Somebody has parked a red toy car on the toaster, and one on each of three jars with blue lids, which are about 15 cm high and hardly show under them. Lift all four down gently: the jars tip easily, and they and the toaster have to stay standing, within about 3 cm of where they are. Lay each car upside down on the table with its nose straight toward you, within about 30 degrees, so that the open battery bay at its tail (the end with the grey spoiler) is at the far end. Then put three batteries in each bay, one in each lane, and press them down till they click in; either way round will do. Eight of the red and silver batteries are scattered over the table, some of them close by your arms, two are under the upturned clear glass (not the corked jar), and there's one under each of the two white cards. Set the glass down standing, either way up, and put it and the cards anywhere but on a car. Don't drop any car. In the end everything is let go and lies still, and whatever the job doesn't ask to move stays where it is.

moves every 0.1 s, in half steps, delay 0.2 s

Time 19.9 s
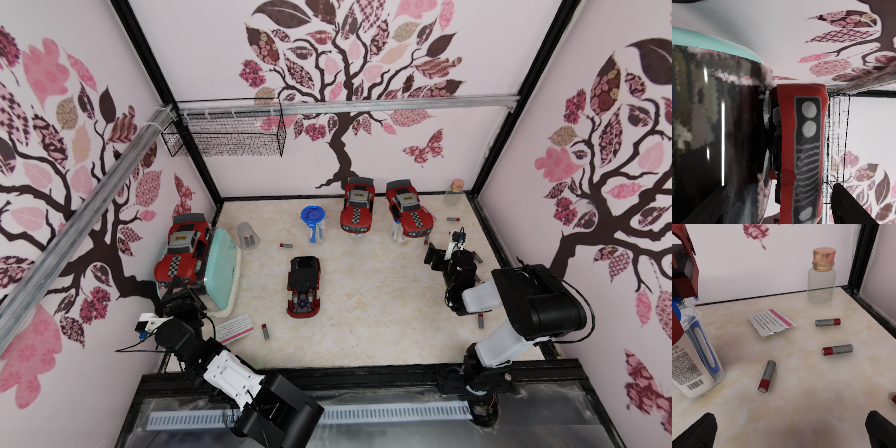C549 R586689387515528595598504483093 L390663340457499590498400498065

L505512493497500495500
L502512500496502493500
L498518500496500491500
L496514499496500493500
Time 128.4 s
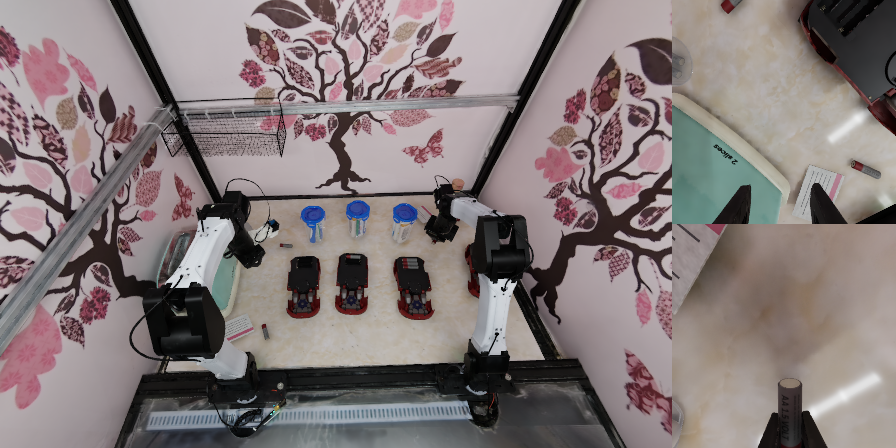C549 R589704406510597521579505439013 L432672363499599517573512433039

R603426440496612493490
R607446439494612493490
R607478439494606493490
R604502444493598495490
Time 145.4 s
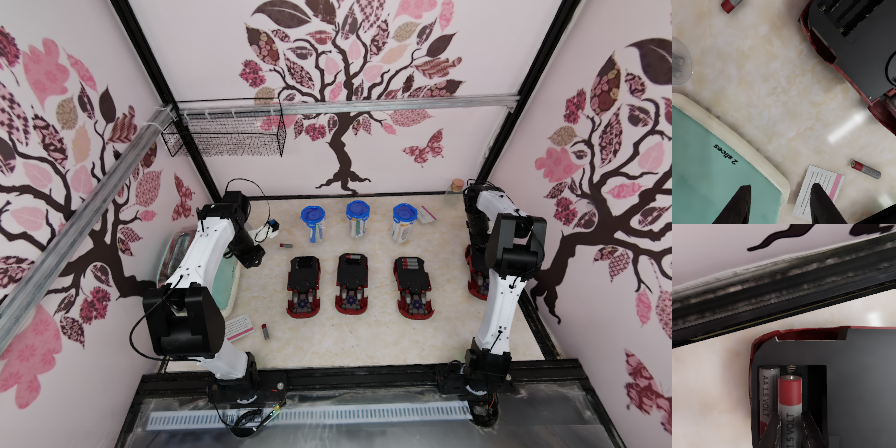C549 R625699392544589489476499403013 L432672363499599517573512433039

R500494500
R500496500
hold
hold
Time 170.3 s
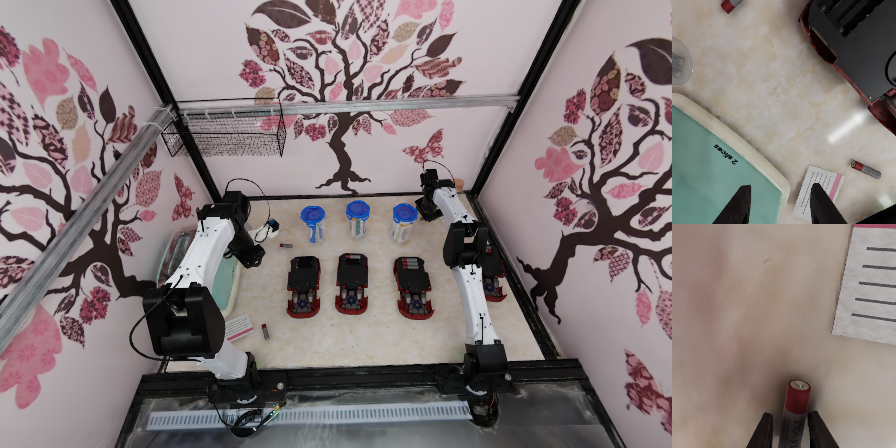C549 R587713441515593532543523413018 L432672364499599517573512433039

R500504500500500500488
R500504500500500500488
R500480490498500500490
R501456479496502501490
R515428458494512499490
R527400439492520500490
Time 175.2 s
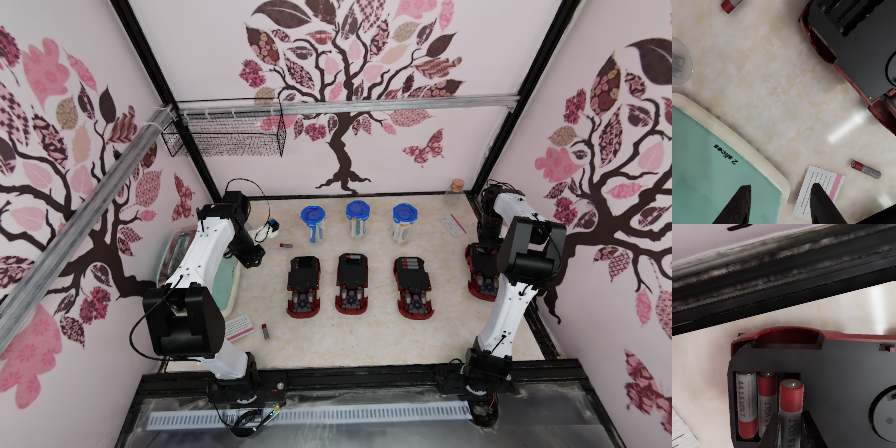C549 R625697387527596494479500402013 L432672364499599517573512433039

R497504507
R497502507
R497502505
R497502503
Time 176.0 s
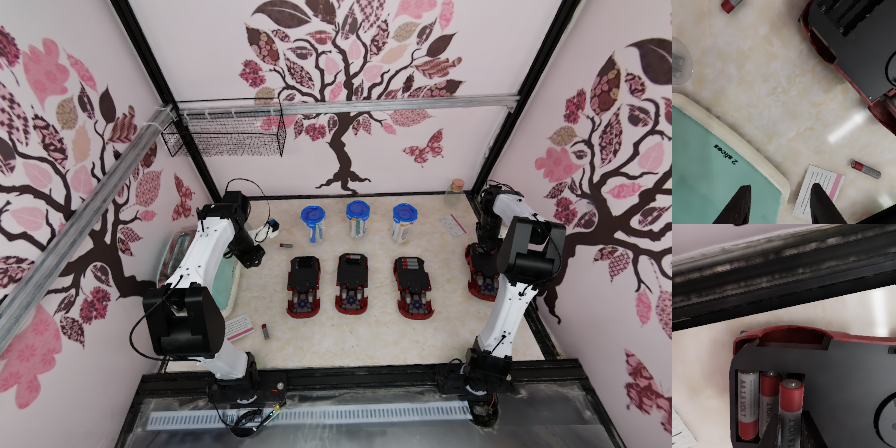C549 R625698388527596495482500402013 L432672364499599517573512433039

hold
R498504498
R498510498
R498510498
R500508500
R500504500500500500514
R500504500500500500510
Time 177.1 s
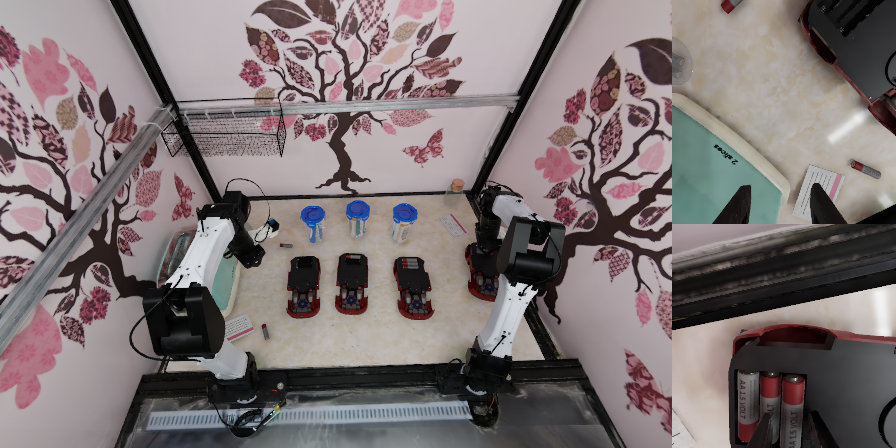C549 R625699388527596496483501402023 L432672364499599517573512433039

R499492496
R499482496
R503476495
R508472498
R509474502
R509478502
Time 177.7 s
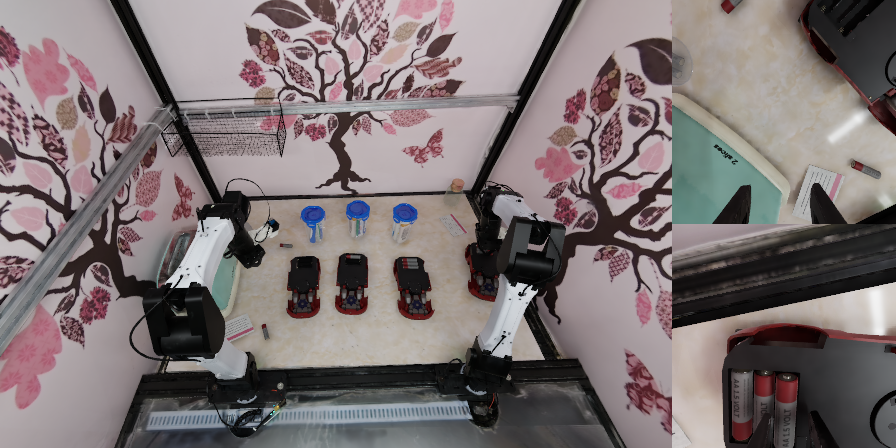C549 R624698387527596494483499401023 L432672364499599517573512433039

R507482505504500499477
R508484506504500499477
R508492508506502499492
R510502508506502499500
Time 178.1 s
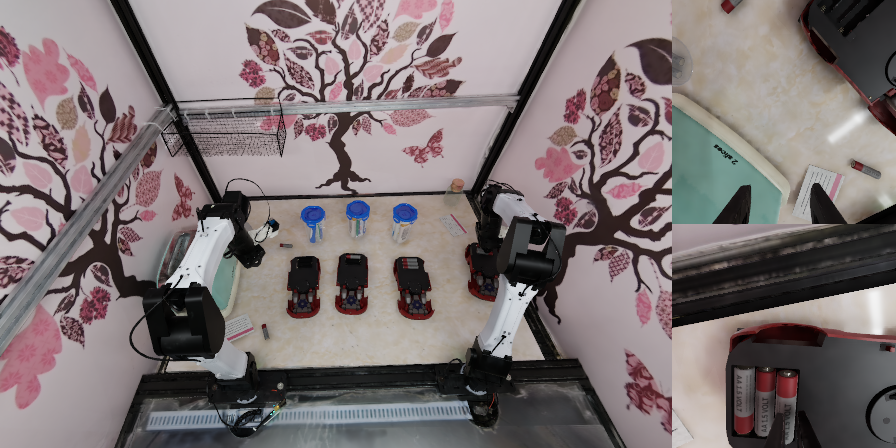C549 R624697387527596494484499401004 L432672364499599517573512433039

R508512508506502499500
R507522505
R502532500
R502538498
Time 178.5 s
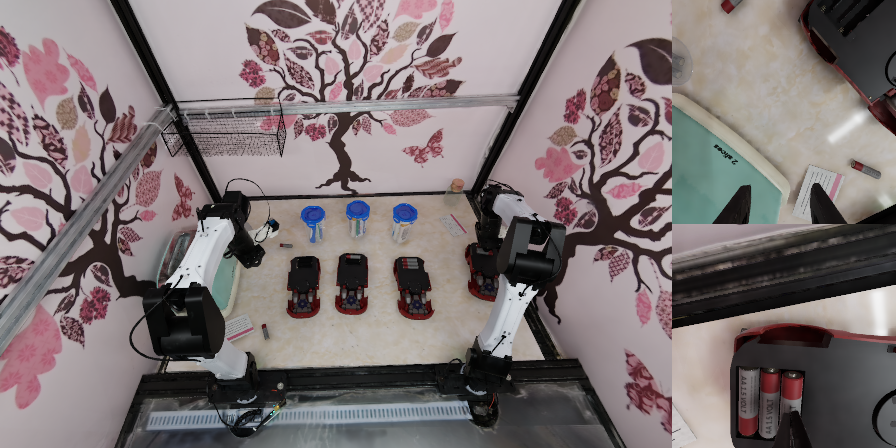C549 R625698388527596496484500401000 L432672364499599517573512433039

R498542492
R497544488496502501500
R497544488495502503500
R497542488493502504500
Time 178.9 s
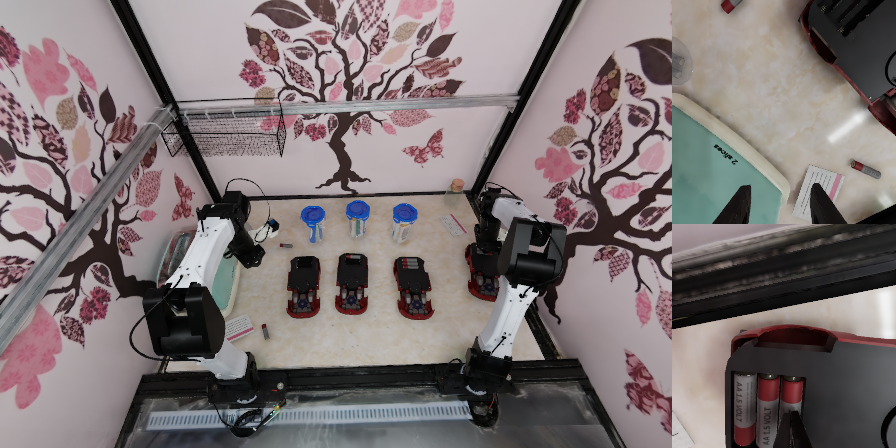C549 R625700387528596499484504401000 L432672364499599517573512433039

R497544486491502504500
R495544485489502505500
R497544484489502505500
R495544485489502505500
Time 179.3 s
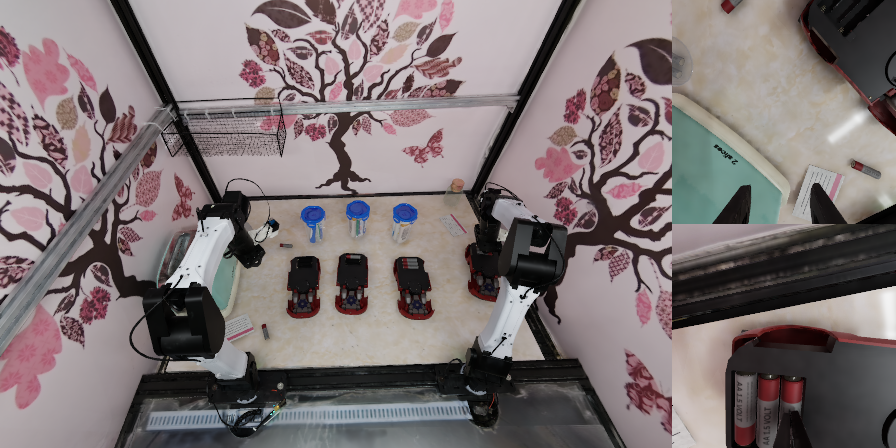C549 R625700387529596500484505401000 L432672364499599517573512433039

R497544484489502505500
R497544484489502505500
R498500492495500503500
R500456498498496500500
R501436496510486498514
R503420495521474493514
R501422477533462491528
R503434467538454487518
R502456446542444486524
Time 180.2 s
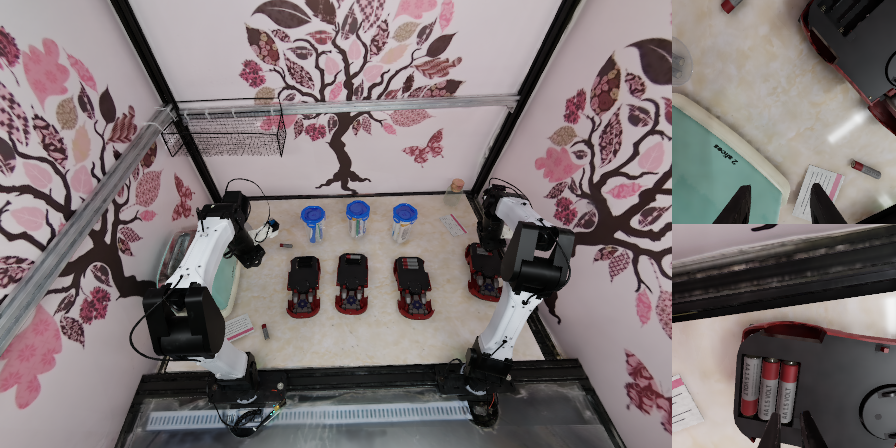C549 R624692385530595506492509401017 L432672364499599517573512433039

R506466435547438483515
R508476435546442484516
R505478448544448484508
R509482475534462486507
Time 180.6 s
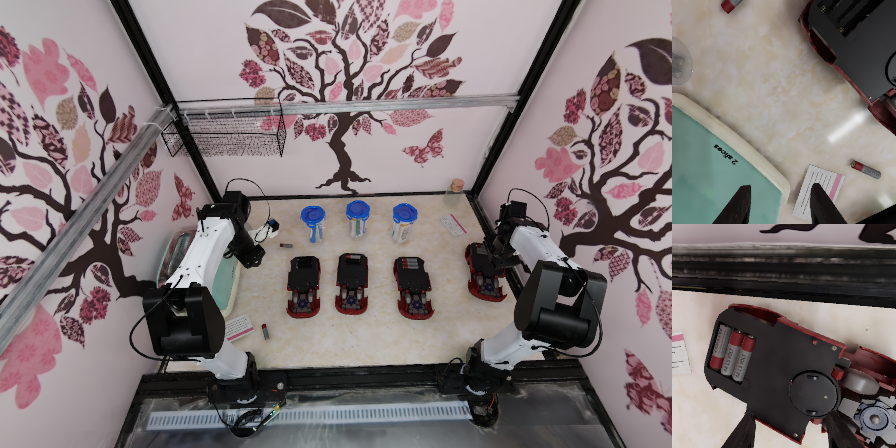C549 R622687369529591529516525405046 L432672364499599517573512433039

R507490486523474491500
R508490506515484495500
R507492515511490495500
R508492519510494498500
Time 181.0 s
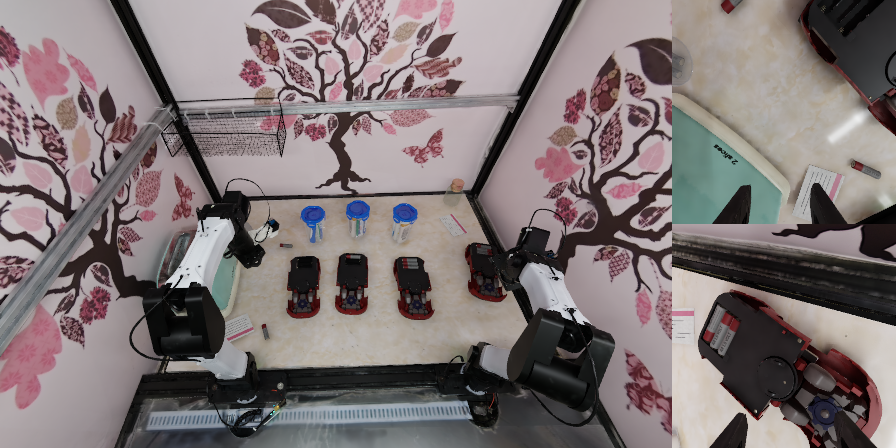C549 R622685359527585545532536413054 L432672364499599517573512433039

R510494516508498498500
R509494514508498498500
R509494512508500498500
R508496510506500499500
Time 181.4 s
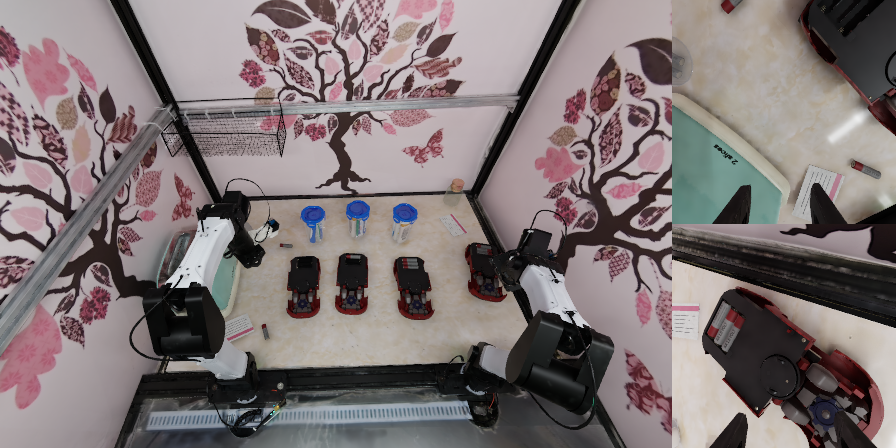C549 R622685360526584548535538414054 L432672364499599517573512433039

R506498507
R503500505
hold
hold
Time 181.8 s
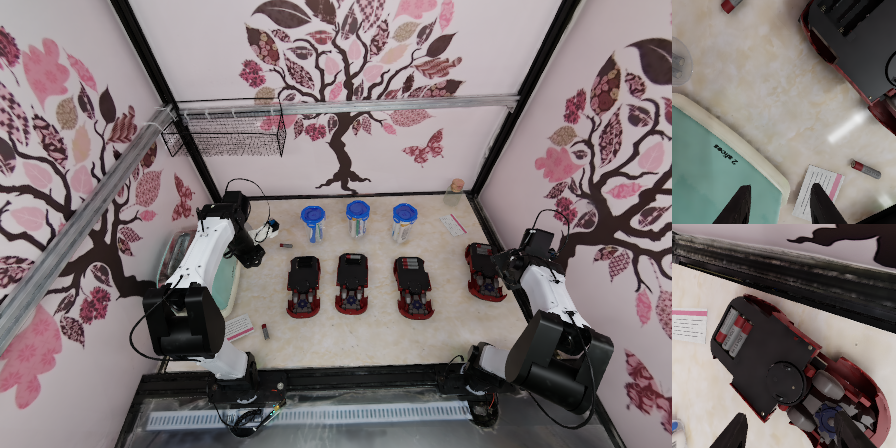C549 R623684361527582550536540416054 L432672364499599517573512433039

hold
hold
hold
hold
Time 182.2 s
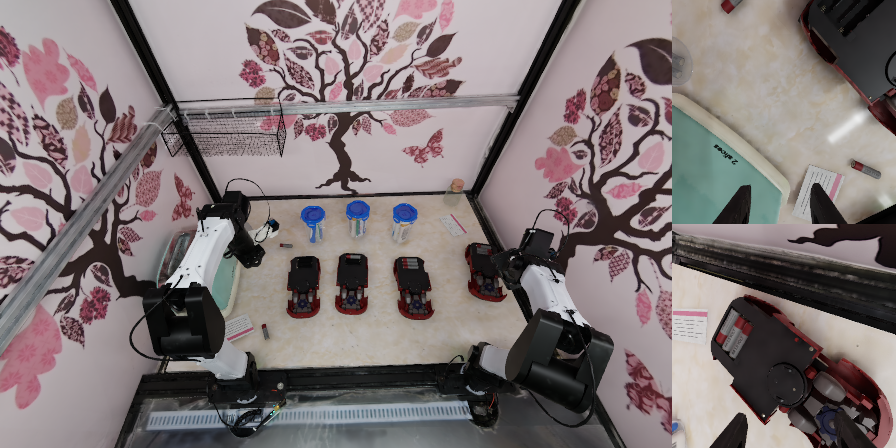C549 R623684361527582550536540416054 L432672364499599517573512433039

L503502516503474497500
L505502532507450494500
L510514553510422490495
L518524572514406489495
L520532582517396486495
L520534582519392485500
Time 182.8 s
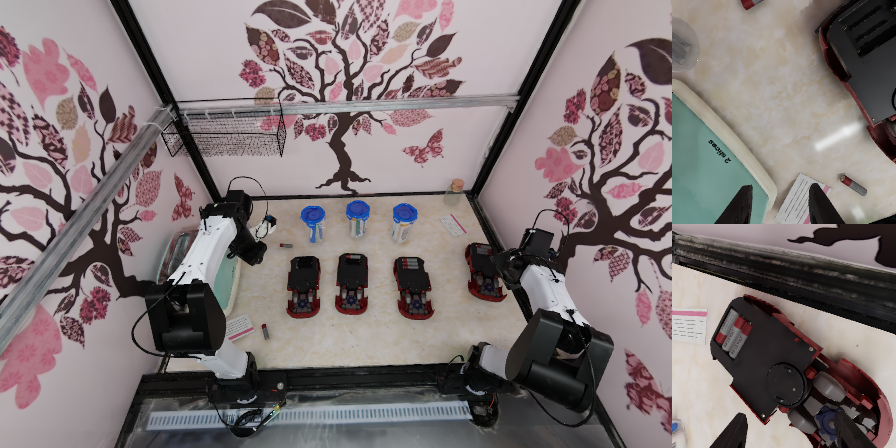C549 R623685361527582550536540416054 L433674367498598518587511451036

L516532582521390485500
L516534582523388485500
L516536580524388487500
L516538579524388487500
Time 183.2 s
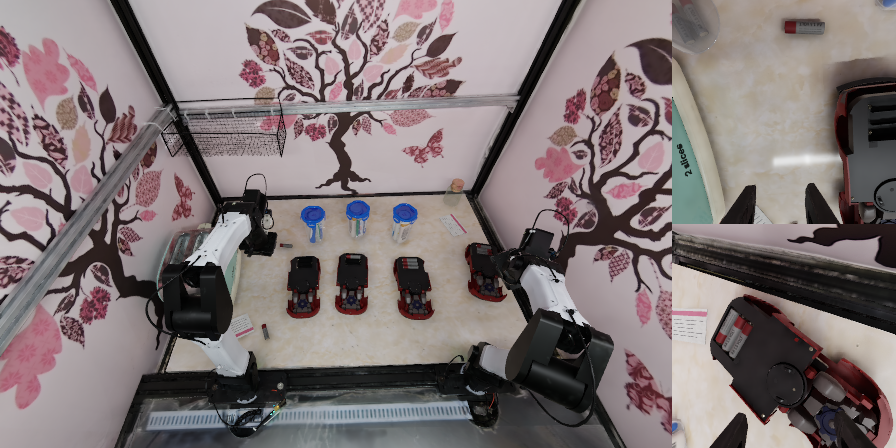C549 R623685361527582550536540416054 L437681376495598521600506498033

L513540577524388487495
L513540577524388487495
L512542573522390487495
L512544571520390489500
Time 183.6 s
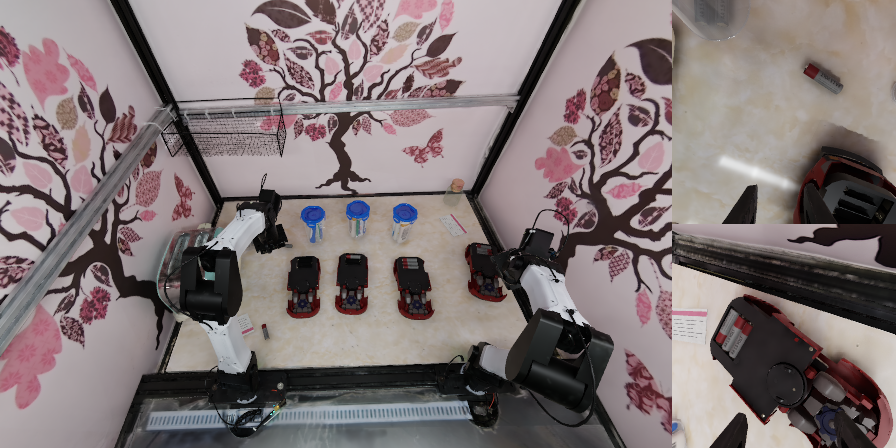C549 R623685361527582550536540416054 L441688386489597524588498547030

L513544567520392489500
L512546561519394492500
L509542551515408493500
L508538543513420495500
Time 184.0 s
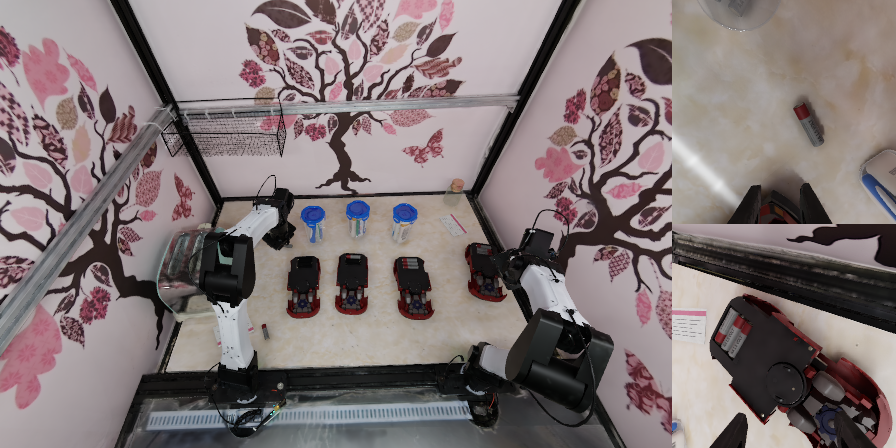C549 R623685361526583550536540415054 L444696397484596524554488584027

L503528530508444498500
L500522516502460502500
L497514505499476504500
L495510497497486507500
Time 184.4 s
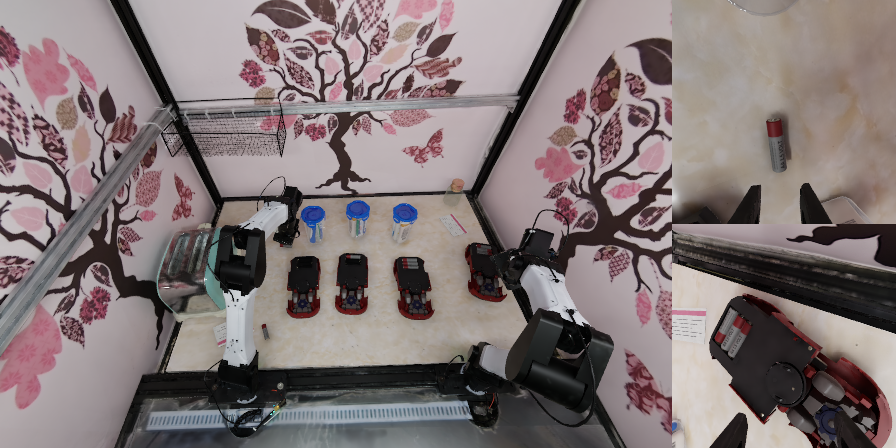C549 R623685361526583550536540415054 L447701405481595525521479596027

L494510491496492509500
L494510491496496509500
L494510491496498509500
L494512491494498508500
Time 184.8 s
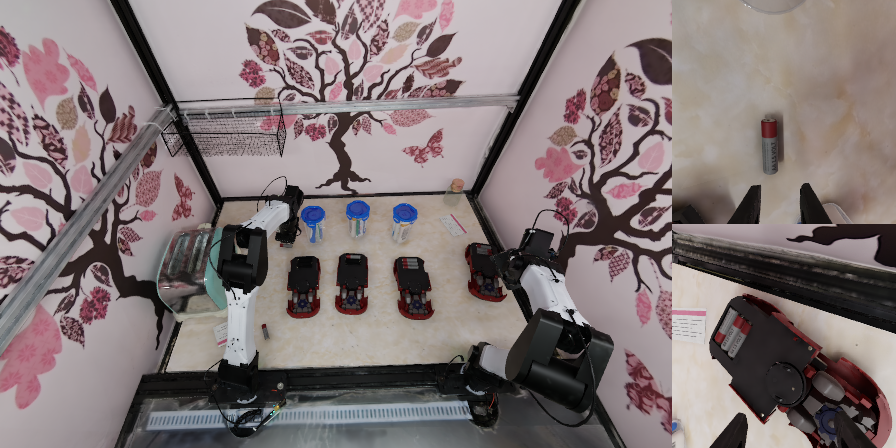C549 R623685361526583550536540415054 L447701406480595525514478596027

L494512491494498508500
L494510493495500505500
L497504497
hold
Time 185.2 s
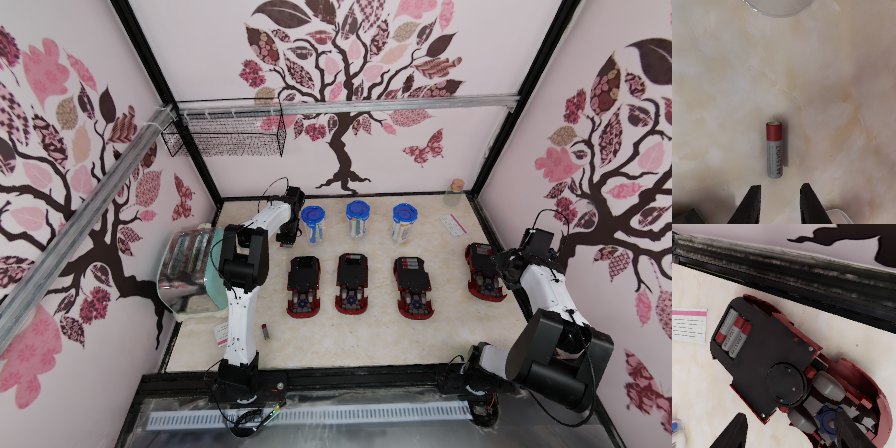C549 R623684361526582550536540415054 L447703405477595523513480597027

hold
hold
hold
L495514505502500500500
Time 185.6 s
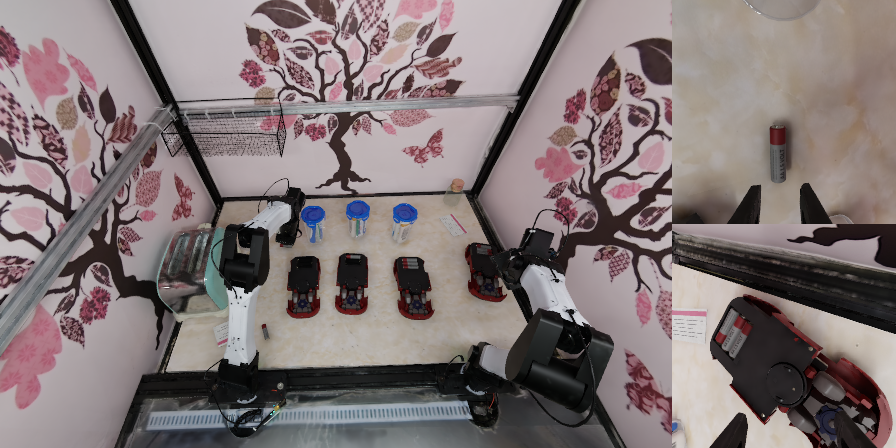C549 R623684361527582550536540415054 L446703405476594522513480597027

L490532510504498499500
L488544511
L486556509
L487554507500498498500
L487548507498498498500
L487532507
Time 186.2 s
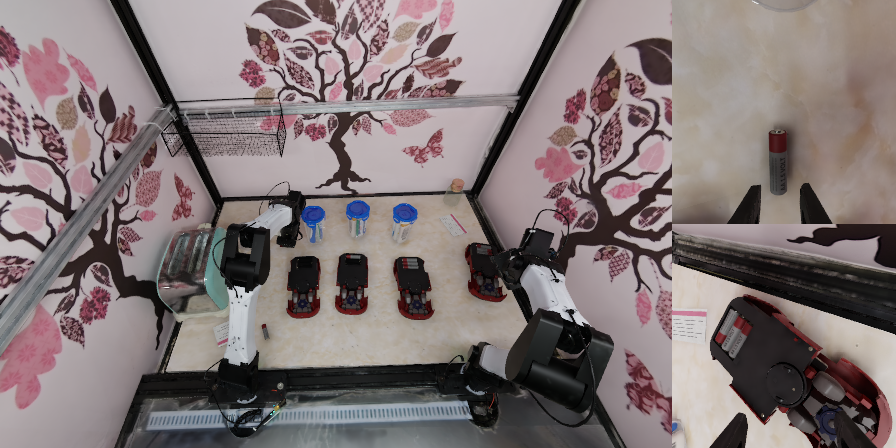C549 R623684361527582550536540415054 L446708406476594523513480597027

L487522505
L489512505
L489508507
L489508505
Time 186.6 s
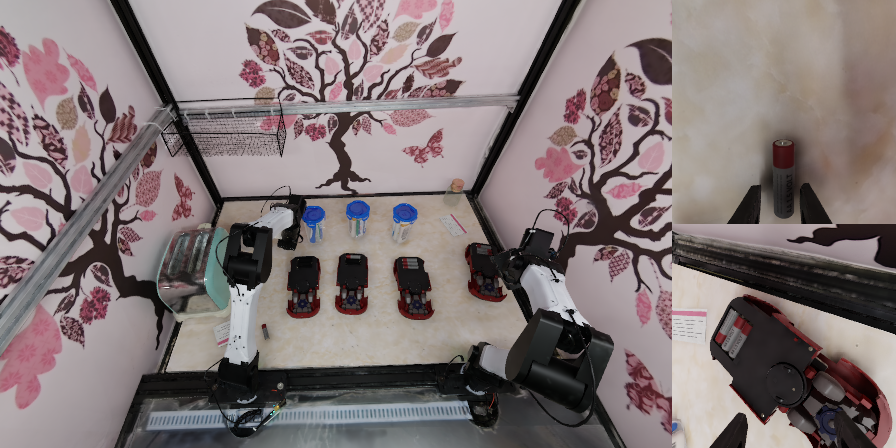C549 R623684361527582550536540415054 L446712406476595522513481597027

L489508505
L491508504
L496508501
L502508498
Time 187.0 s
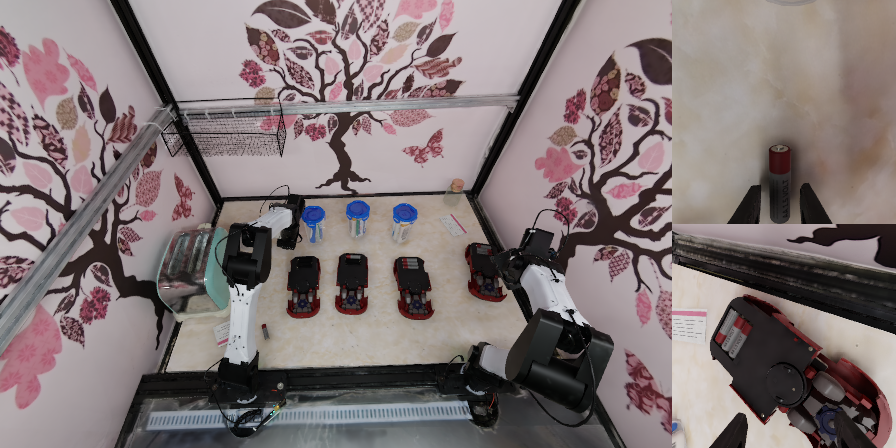C549 R623684361527582550536540415054 L445712407476594522512480597027

L503506497
L503504495
L503502495
hold
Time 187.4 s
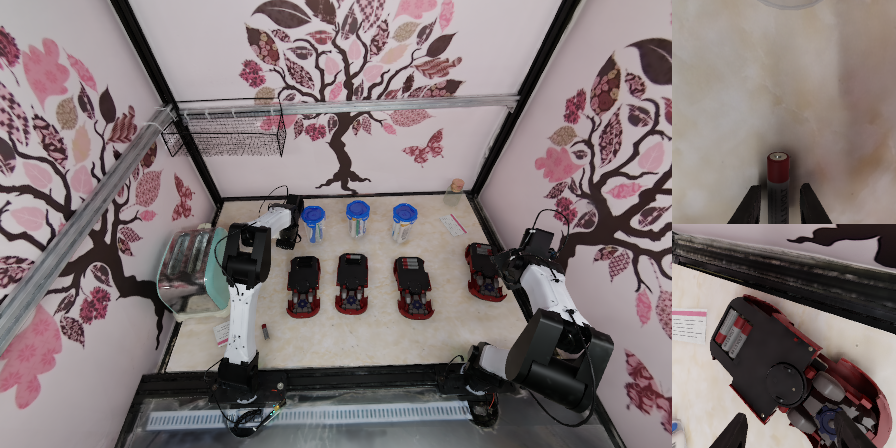C549 R623684361527582550536540415054 L444712407476594522512480597027

hold
hold
hold
L500498500502500502474
L502498500502500502474
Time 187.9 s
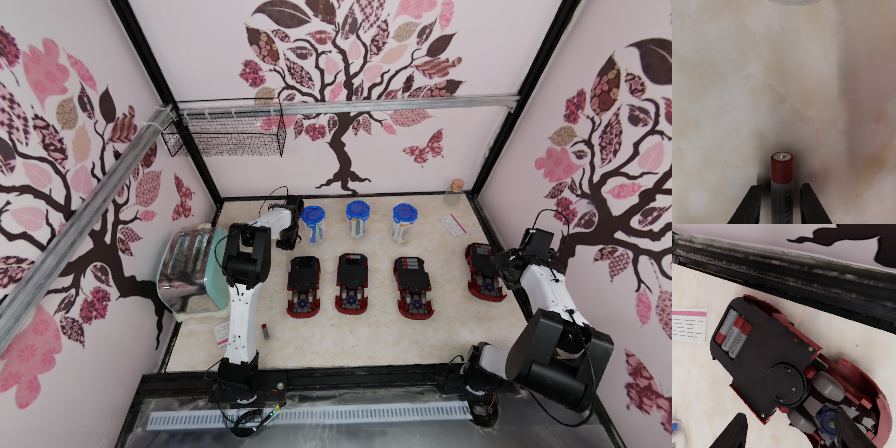C549 R623684361527582550536540415054 L444713407476595522512481597027

L500498500502500502488
L500496500500500500488
L498496500500500500488
L500470482494498501490
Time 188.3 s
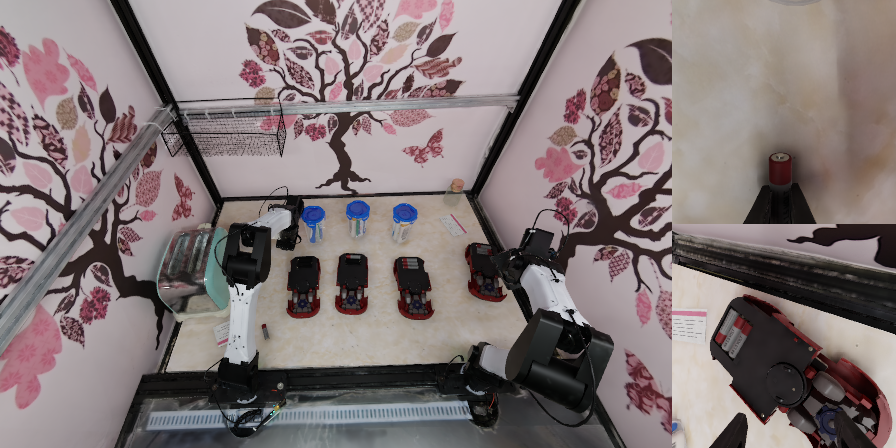C549 R623684361527582550536540415054 L444713407476595522512480597013

L500444463488498503490
L491400434480492502490
L483358416476486501490
L502342420480480500490
L522352417480478500490
L565410414473476500490
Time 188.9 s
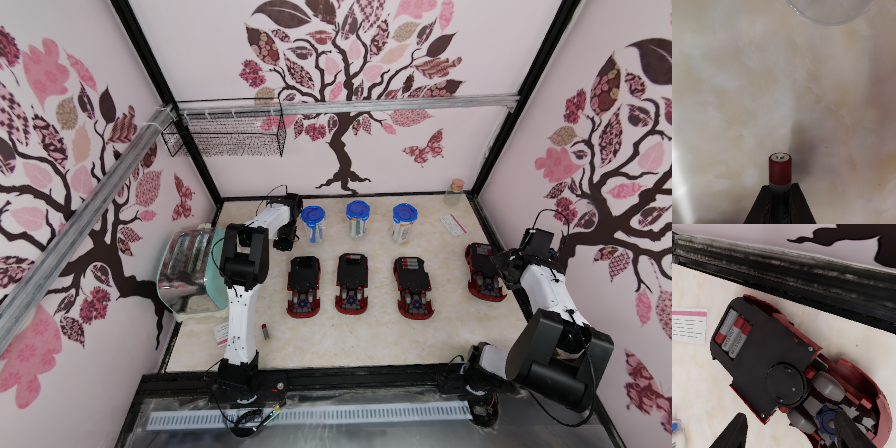C549 R623684361527582550536540415054 L443704399474596511510491599013

L606460407467478501490
L617494416469482501490
L606520431471482500490
L566530448478484501490
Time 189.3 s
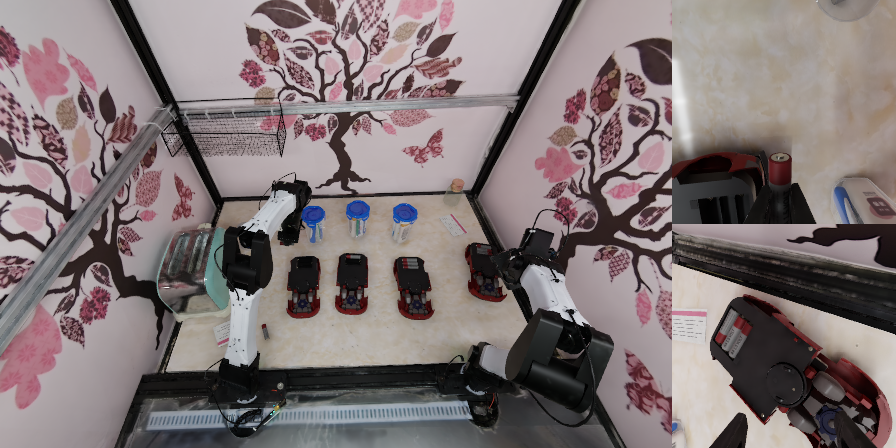C549 R623684361527582550536540415054 L454690391474597503503498600013

L540526467486486501490
L516520478490488502490
L506522482492492502490
L502518483493494504490
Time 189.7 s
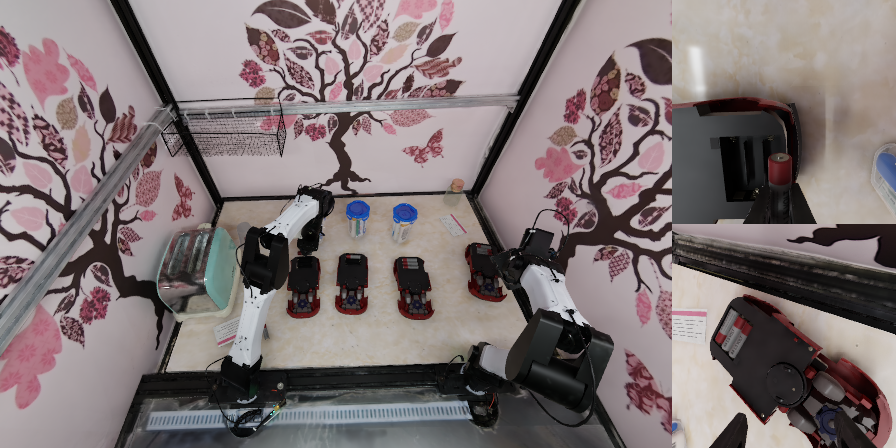C549 R623684361527582550536540415054 L466695385475597494500506600013

L503514485492496502490
L504506489494496501490
L504504491
L504504491
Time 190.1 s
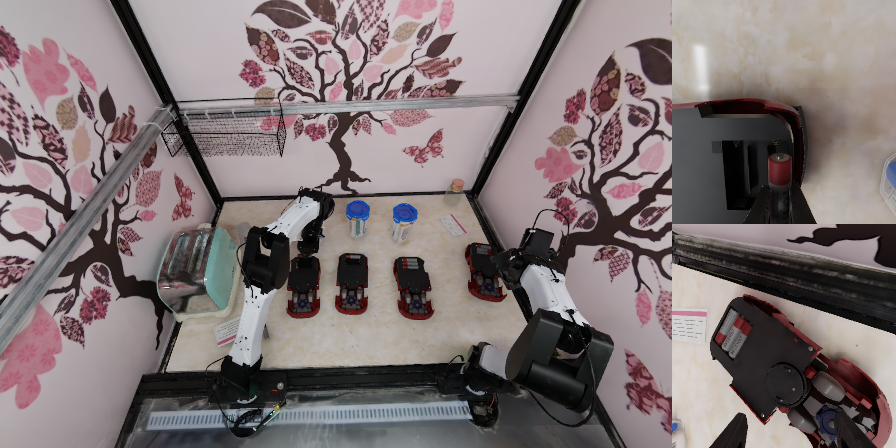C549 R623684361527582550536540415054 L466697384474596492498508600013

L504502491
L504500491
L503496493
L501494496
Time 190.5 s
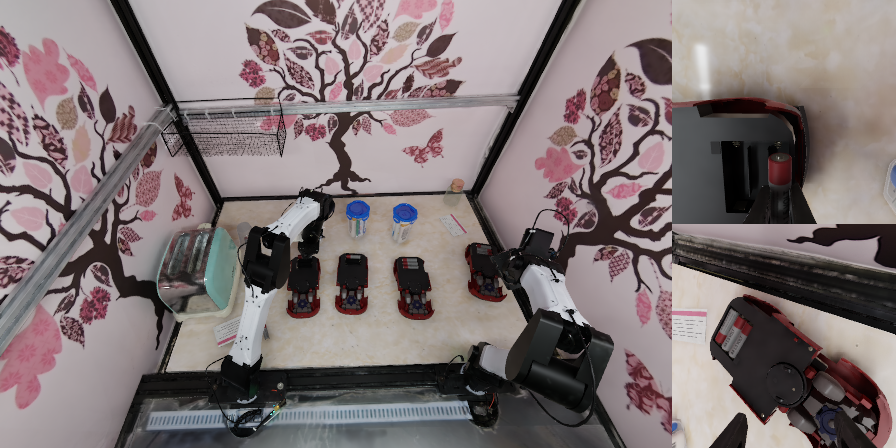C549 R623684361527582550536540415054 L467698384474596490497509600013

L499494496
L499498496
hold
hold
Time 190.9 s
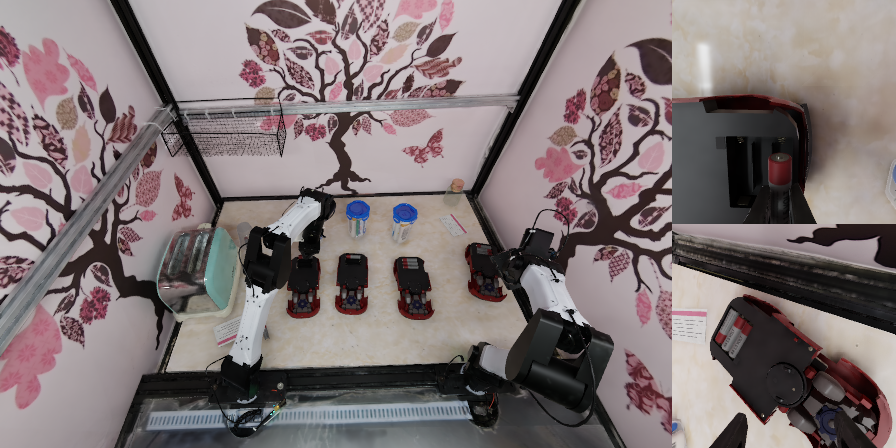C549 R623684361527582550536540415054 L467697383474596490496510599013

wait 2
L498500500
L495500503
L494502501
L492504502
L492504502
L492504502
L494504501
L494504501
L494502501
L497502503
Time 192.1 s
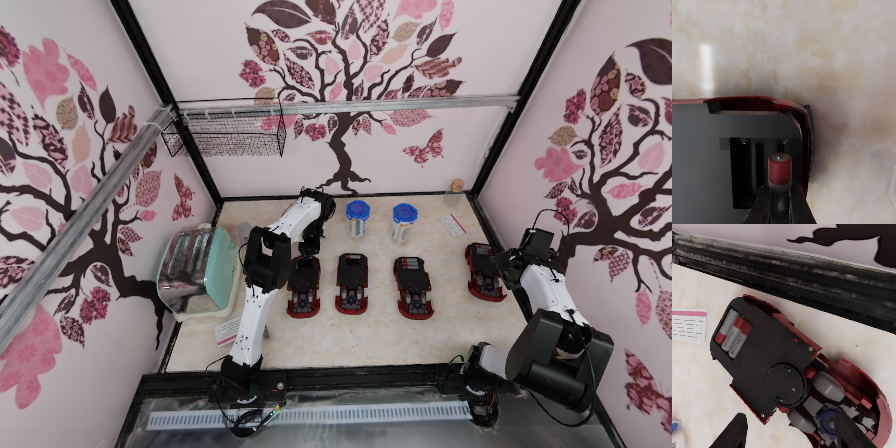C549 R623684361527582550536540415054 L467697383474596489496511599013

L499498504
L499496506
L499494504
L499494504
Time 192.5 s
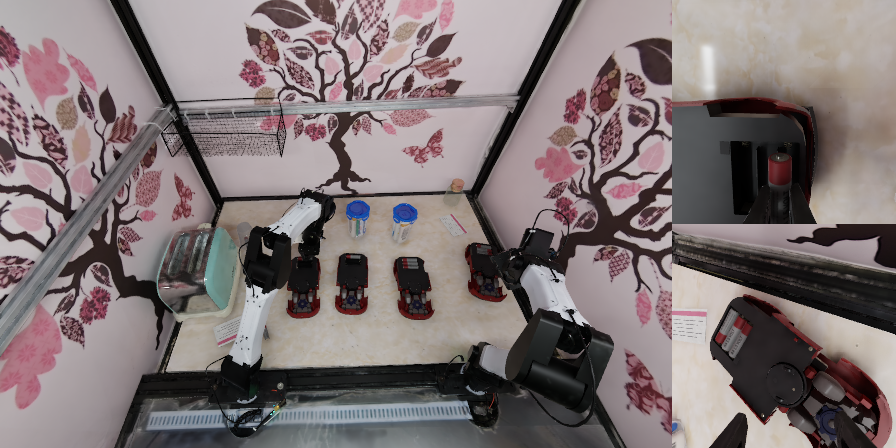C549 R623684361527582550536540415054 L467698382473596488497511599013

L499494504
L498494502
L498494502
L498494502
L498494502
L500496502
L500494502
L500494502
L500496502
L500496502
L500496502
L500496502
L500496502
L500496502
L500496502
L498494502
L496494501
L496496501
L494498501
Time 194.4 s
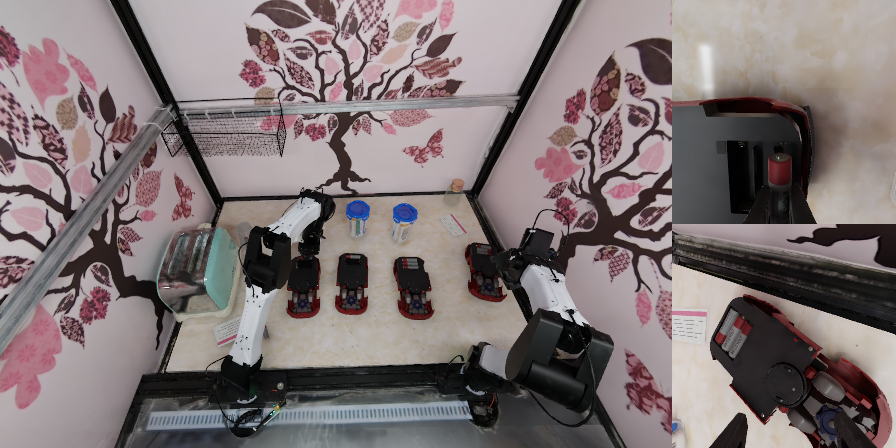C549 R623684361527582550536540415054 L467698383474596489497511599013

L496500499
hold
hold
hold
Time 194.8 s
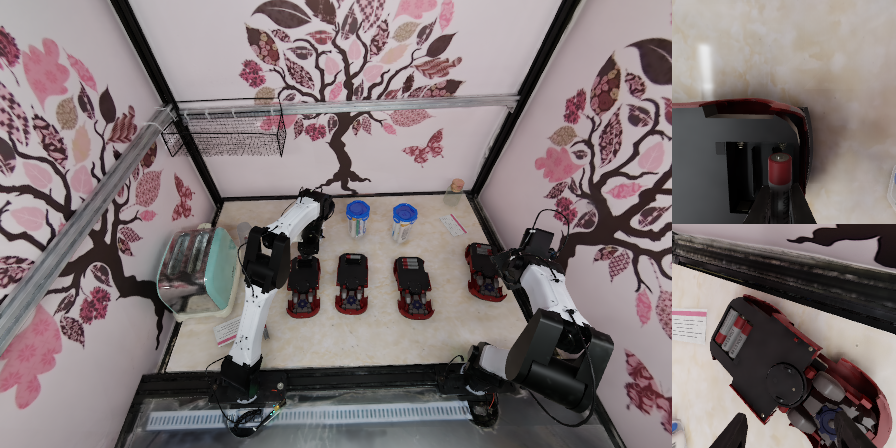C549 R623684361527582550536540415055 L466698383474596489497510599013

L498506498
L500510500
L500510498
L497510497
L497510495498500502514
L497510495498500502510
L497508495498500502508
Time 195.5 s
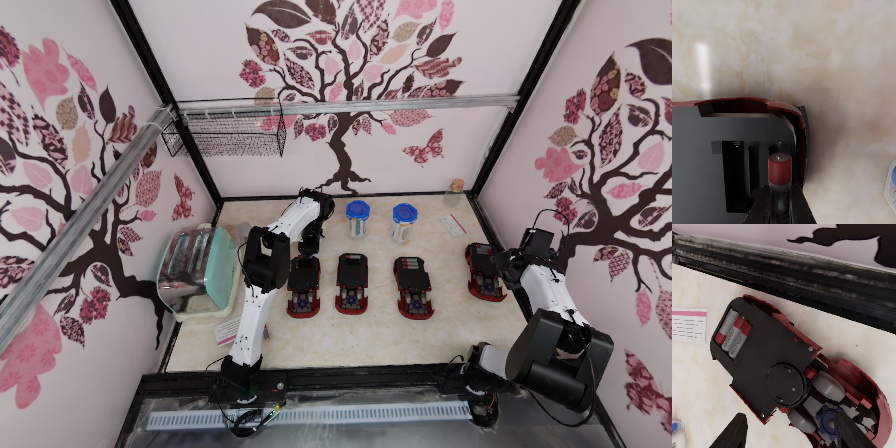C549 R623684361527582550536540415055 L466698384474596490497509600014

L499506496
L499506496
L500504498
L499492496
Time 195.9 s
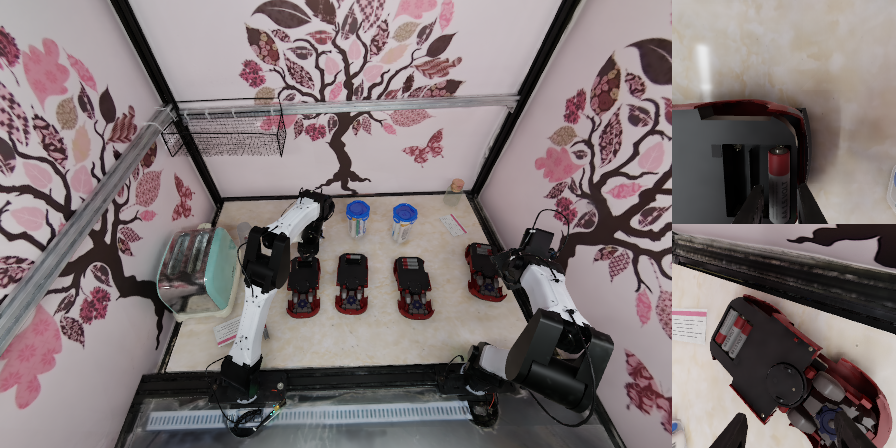C549 R623684361527582550536540415055 L466698384474596490497509600023

L499478496
L495474497
L491470498
L491472498
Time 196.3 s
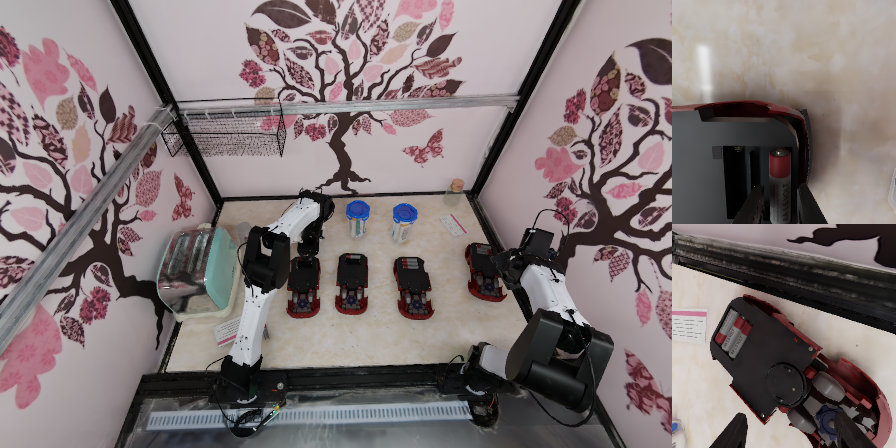C549 R623684361527582550536540415055 L466698383474596490497510599023

L491478498
L493486497498500500477
L498490498498502500477
L498498500500502498492
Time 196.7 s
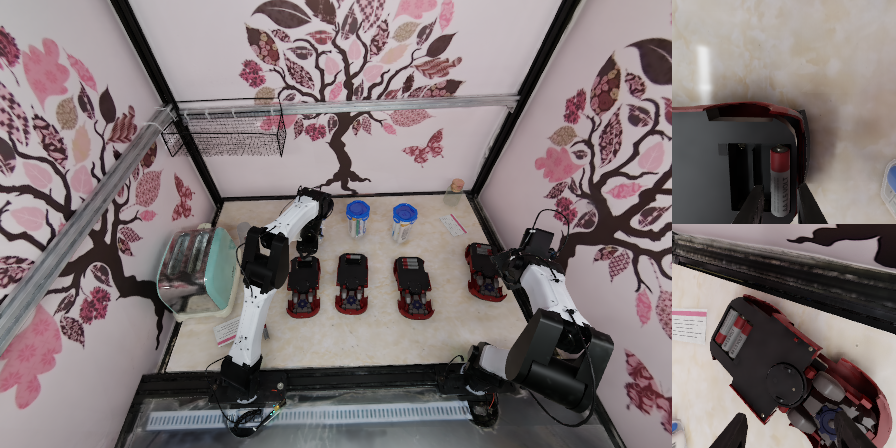C549 R623684361527582550536540415055 L465696384474596490497509600016

L498506502
L498516502
L499526504
L501534504
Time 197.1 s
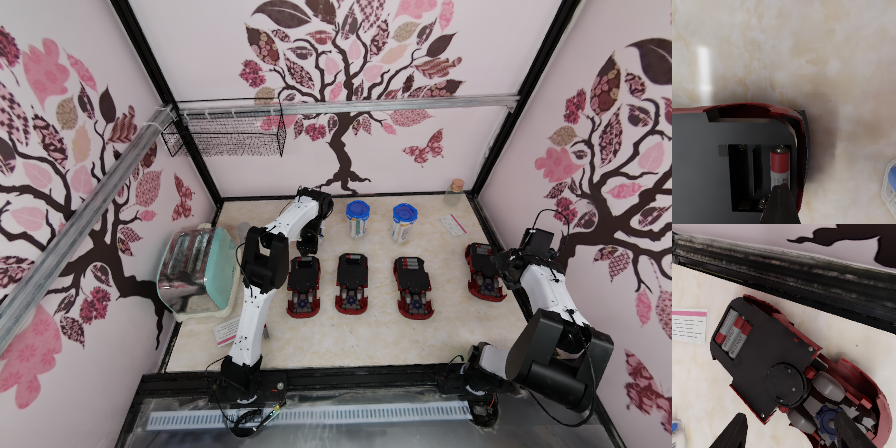C549 R623684361527582550536540415055 L465696384474596490497509600000

L501540506
L500542502
L500544500498500500500
L500540498
